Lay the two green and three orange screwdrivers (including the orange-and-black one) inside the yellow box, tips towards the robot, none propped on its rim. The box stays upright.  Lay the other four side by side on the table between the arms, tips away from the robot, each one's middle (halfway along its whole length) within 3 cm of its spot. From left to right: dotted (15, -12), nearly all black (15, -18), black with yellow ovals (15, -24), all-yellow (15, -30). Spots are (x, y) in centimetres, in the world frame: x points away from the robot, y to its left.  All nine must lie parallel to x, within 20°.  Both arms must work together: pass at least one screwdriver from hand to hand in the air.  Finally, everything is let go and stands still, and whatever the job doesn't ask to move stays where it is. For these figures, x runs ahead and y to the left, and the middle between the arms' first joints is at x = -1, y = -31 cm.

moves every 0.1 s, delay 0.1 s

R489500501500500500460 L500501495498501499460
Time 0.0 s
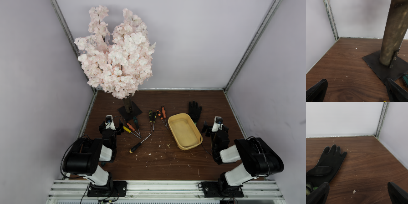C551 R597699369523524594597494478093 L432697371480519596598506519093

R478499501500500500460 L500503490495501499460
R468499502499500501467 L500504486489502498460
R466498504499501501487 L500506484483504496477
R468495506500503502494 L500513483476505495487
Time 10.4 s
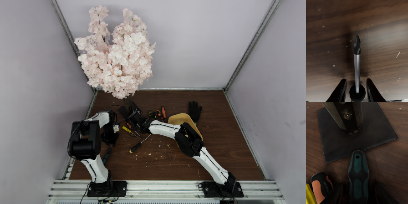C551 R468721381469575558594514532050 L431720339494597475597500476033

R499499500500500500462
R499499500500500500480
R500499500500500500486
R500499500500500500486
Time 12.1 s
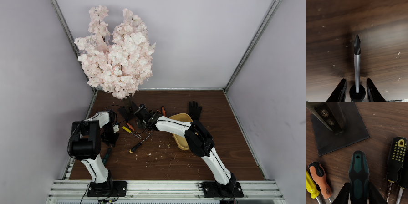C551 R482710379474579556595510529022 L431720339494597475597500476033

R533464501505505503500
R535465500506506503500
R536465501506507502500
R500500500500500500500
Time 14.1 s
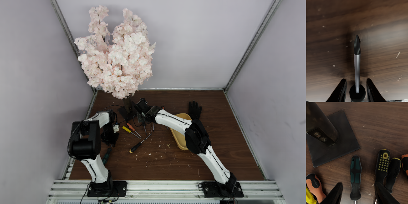C551 R482705387481581556597505525050 L431720339494597475597500476032

R495503502499500493500
R498511498499500494500
R501518496499500495500
R502523496500500496500
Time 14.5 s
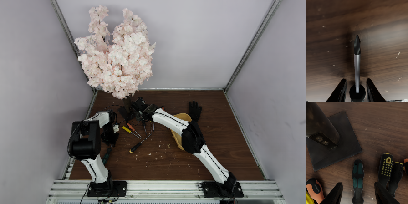C551 R480705389484582555597503525050 L431720339494597475597500476032

R502527497500500496500
R499524498
R496518501
R496517501503501500500
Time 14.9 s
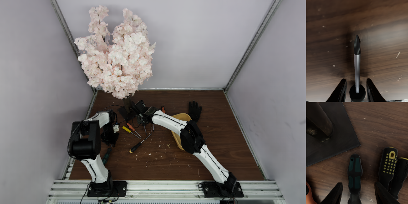C551 R482712387486583553597500525050 L431720339494597475597500476032

R496517501
R497514500
R496512501
R497512500
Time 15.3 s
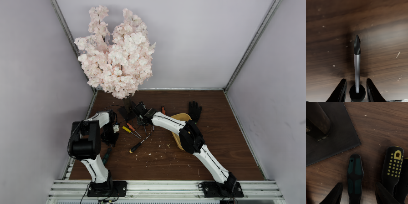C551 R481716387486583554597500525050 L431720339494597475597500476032

R498513500
R499515499
R499516499
R498513499
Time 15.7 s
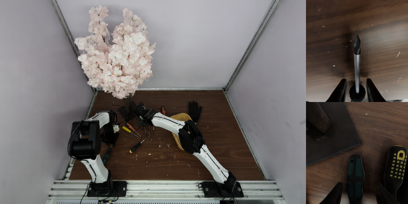C551 R481717388485583555597501525050 L431720339494597475597500476032

R498510499
R498508499
R498507499
R499507498
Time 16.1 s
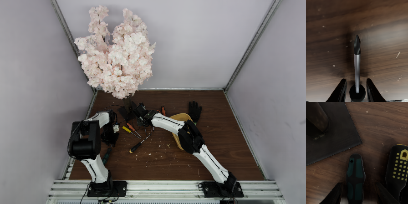C551 R481719388486582555597501525050 L431720339494597475597500476032

R499506498
R500504499
hold
hold
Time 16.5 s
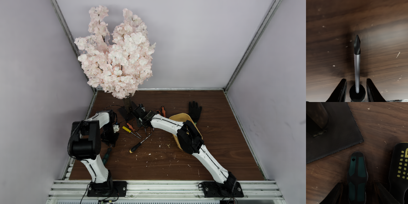C551 R481721387487582555597499525050 L431720339494597475597500476032

hold
hold
R500500502500500501463
R500502503500500501463
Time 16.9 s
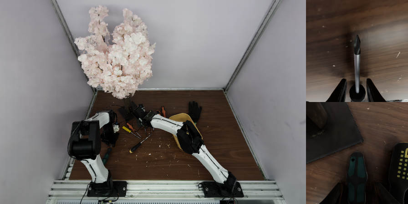C551 R481721387487582556597499525042 L431720339494597475597500476032

R500502502500500500480
R500502502500500500487
R500490502500500500487
R500478502500500500487
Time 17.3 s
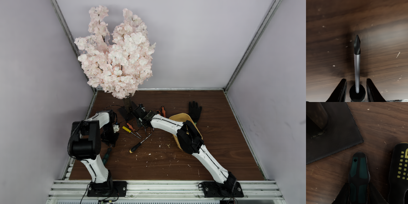C551 R481721387487582556597499525027 L431720339494597475597500476032

R504464501
R508451500
R519452497
R528448496501501502490
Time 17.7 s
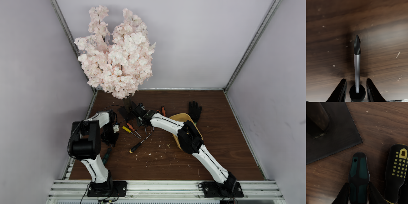C551 R482718387489583554597497525027 L431720339494597475597500476032

R534445495502501504490
R535445498503502505490
R535453500504502506490
R533460499504502506490
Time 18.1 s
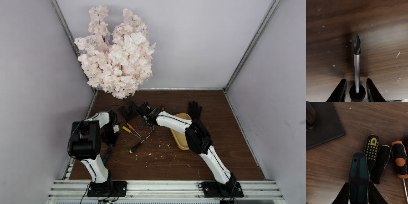C551 R493711383492584553597495522027 L431720339494597475597500476032

R532465496503502506490
R530464497504503506490
R530463497504504507490
R531462498505505507490
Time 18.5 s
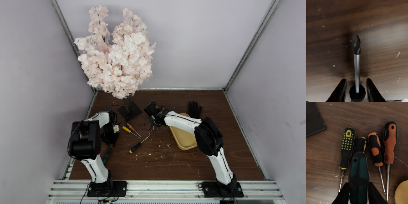C551 R505708380495585553598494519027 L431720339494597475597500476032

R533463497504505506490
R534465497504506506490
R535466497504507506490
R536468496504508506490
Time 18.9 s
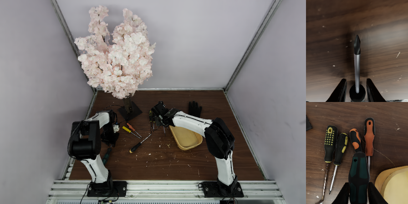C551 R516704378497584554599494513027 L431720339494597475597500476032

R536469496504508506490
R536469496504508505490
R536470496505507505490
R537471495505507505490
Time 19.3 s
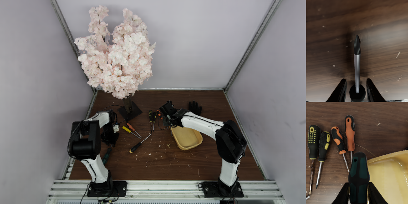C551 R528700375500584554600496506027 L431720339494597475597500476032

R538472494504507504490
R538472495504507504490
R538474494504506504490
R539479491503505503490
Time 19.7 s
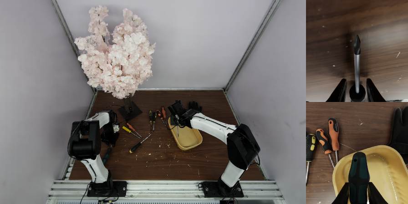C551 R539696373503583555600497499027 L431720339494597475597500476032

R538485491502503503490
R536490492502502503490
R529501493503500503490
R522509495503499503490
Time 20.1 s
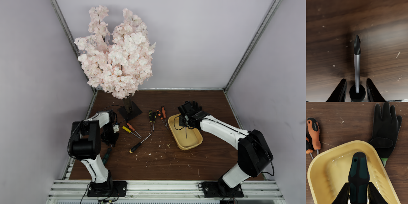C551 R553696370508584554600496492027 L431720339494597475597500476032

R511514498504498504490
R503514503505498505490
R497512506506498505490
R494511508506498505490
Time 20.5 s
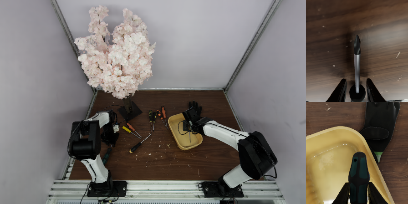C551 R559705367509584553599495491027 L431720339494597475597500476032

R494513508505498505490
R495515507503498504490
R496513506503498504490
R496510507503498503490
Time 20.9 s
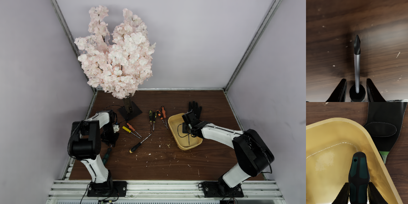C551 R558712368508583555600496492027 L431720339494597475597500476032

R496509506503498503490
R496507506503499503490
R497503505503499503490
R497502504503499503490
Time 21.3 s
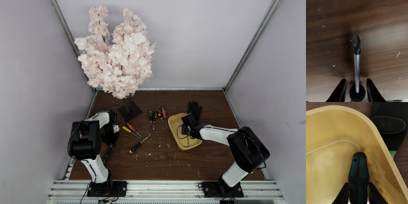C551 R558717368507583555600497492027 L431720339494597475597500476032

R498501504502499503490
R498502504502499503490
R498503503
R498504503
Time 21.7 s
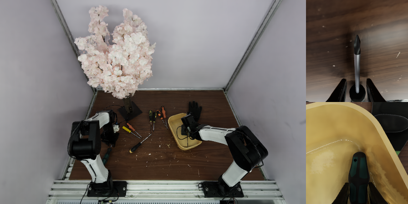C551 R558719368507583556600498492027 L431720339494597475597500476032

R498502503
R498499503
R499498502
R499498501
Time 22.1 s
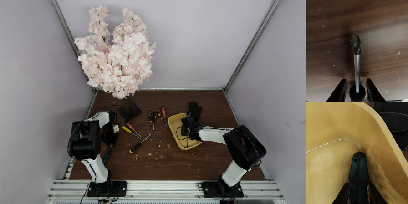C551 R558720369506582557600498492027 L431720339494597475597500476032

R499498501
hold
hold
hold
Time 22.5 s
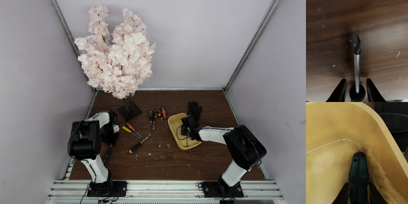C551 R557720369505582557600499492027 L431720339494597475597500476032

hold
hold
hold
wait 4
R500499499500500499514 L500500500500500500468
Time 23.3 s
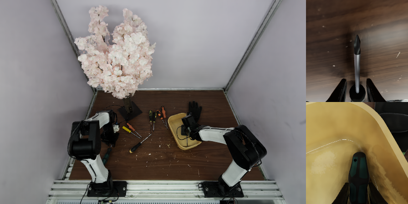C551 R557720369504582557600500493027 L431720339494597475597500476032

R500499500500500499510 L500500500500500500468
R501499500500500499507 L500500500500500500488
hold
hold
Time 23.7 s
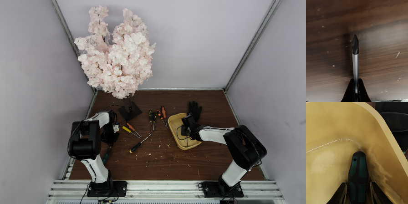C551 R557720369504582557600500493037 L431720339494597475597500476005

hold
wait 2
R500487501 L500485500
R500475501 L500471500
R500459502 L503460501500503502496
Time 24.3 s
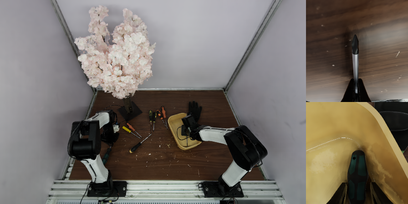C551 R558719368505583556600499493037 L431719339494596474597500476005

R499448505 L506455502502507504496
R495448502500500501500 L513460499503513507496
R493454497497500501500 L519467496503518509496
R495471494495500500500 L516476496502516508496
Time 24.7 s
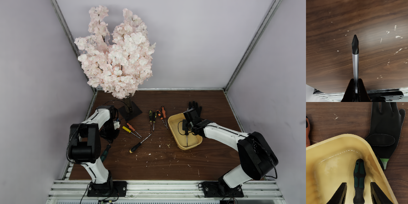C551 R556703370503580560600502493037 L434709340489597476595503469005

R489477490493498502526 L517480499504517509496
R482478488492497504526 L519481503506519511496
R473474487491494509514 L526481504509523512496
R469470489490493513500 L528481505510523511496
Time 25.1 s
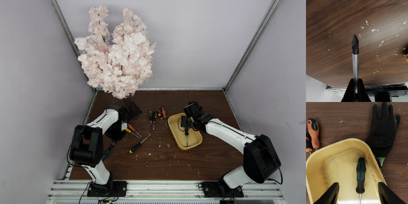C551 R554694369501583556600502495062 L442706339477595480586510450005

R468474488488491516500 L527482506512522511496
R467478486485489517500 L526484506512522511496
R468484485483487518500 L527485507514522510496
R469488486481486518500 L528486508515522509496
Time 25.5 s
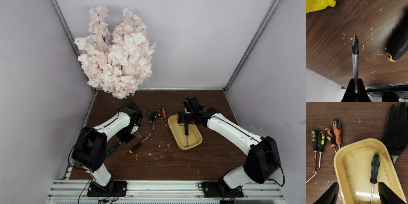C551 R545683367484586549599516504062 L453703339465593495568521429005

R472495487480485517500 L528486509516522508496
R473498487479484516500 L529487509516522507496
R474499487480483515500 L529488510517523506496
R474497488482484515500 L530487511517524505496
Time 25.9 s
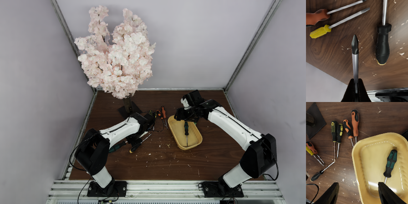C551 R539679365466588532594532511062 L463701339459590514546533418005

R475498489485485513500 L532486511518524504496
R477500489487487511500 L533485512518525503496
R479503491489490509500 L534485512519525502496
R481506494491493507500 L535485513519525501496
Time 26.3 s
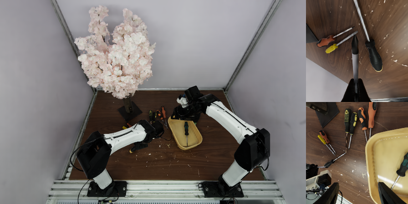C551 R533677363454587517588544518062 L473700339461586534523544413005

R484508497493495505500 L537484513520525500496
R486510499495496504500 L539483513520525499496
R489508501497497503500 L540482513520525497496
R490506501497498503500 L541480513520525496496
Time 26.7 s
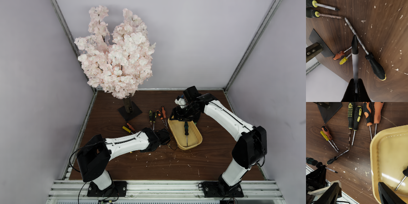C551 R531679362451586512587547518062 L483700339471580552498554416005

R490505501498498503500 L543479513520525494496
R490505501498498503500 L545478513520526493496
R490505501498498503500 L546477512520526492496
R491505501498498503500 L548476512520526490496
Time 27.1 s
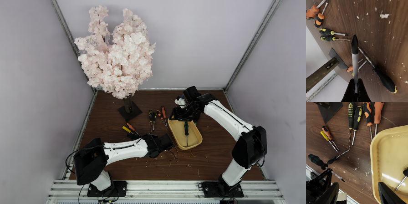C551 R531679362451586512586547518062 L493699340488574567478563426005

R492505500498498502500 L550474512519526488496
R494503500 L551472511519526487496
R496501500 L551471510518526485496
R498498501 L552470507517527483496
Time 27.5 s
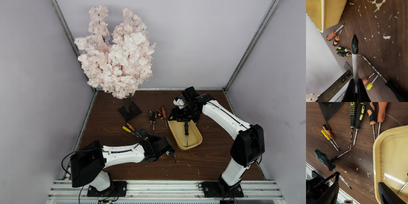C551 R529681362449586509585549519062 L502699342508566575463572441005

R500498501 L550469506516528482496
R500499501 L549466505516528480496
R500499501 L546464505515528479496
R501499501 L544462506515528477496
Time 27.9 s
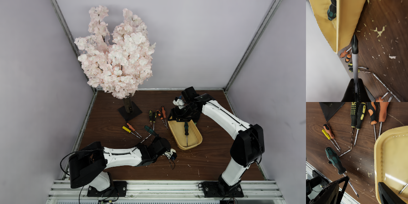C551 R528680362449585509585549519062 L512701341532559574454578457005

R501499501 L541461505515528476496
L538461503514527477496
L533463501512522480496
L530465500511521481496
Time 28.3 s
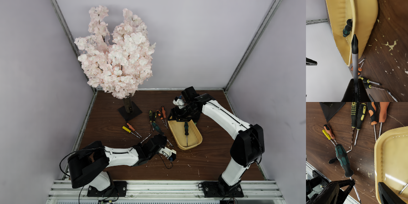C551 R528680362448585509585549519062 L519699343555550567457586472005

L528468499510521481496
L524471499510520482496
L523471498510520482496
L524469497510521481496
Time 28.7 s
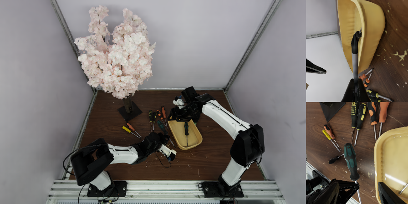C551 R528680362448585509585549519062 L523698343570543557461590480005

L521468497509517483496
L517468497509512485496
L514469496508508488496
L511471498508505489496
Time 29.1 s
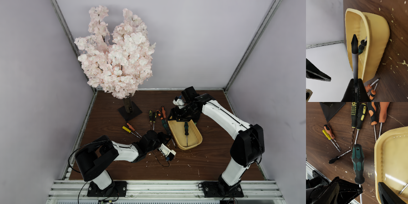C551 R528680362448585509585549519062 L527697343580537548466593486005

L509475500507504491496
L508475501507503491496
L506478501506502492496
L505481502505501493496
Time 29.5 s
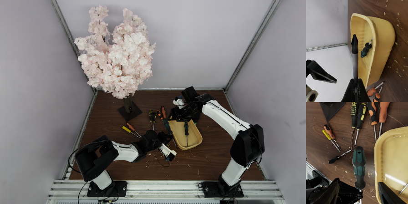C551 R528680362448585509585549519062 L528694342582533546469594489005

L503486502504500495496
L502490502503500497496
L500495501
L500498501
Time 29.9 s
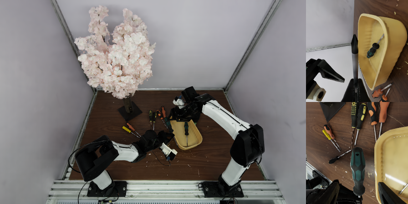C551 R528680362448585509585549519062 L529691342584527547473596493005

hold
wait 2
R497505504
R494510507500499500500
R491514508500498500500
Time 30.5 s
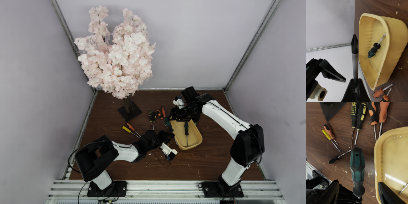C551 R528681363449585509585549519062 L529690343584526547474596494005

R490516509500497500500
R488514506501497501500
R487512505502497501500
R487510503502497502500
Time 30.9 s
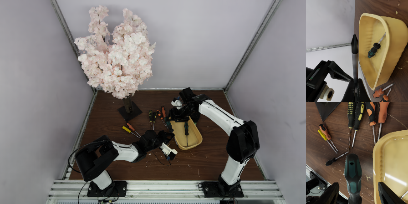C551 R527686365449586507585549519062 L529690343584526547474596494005

R488511501
R491511500
R492513498
R493515497
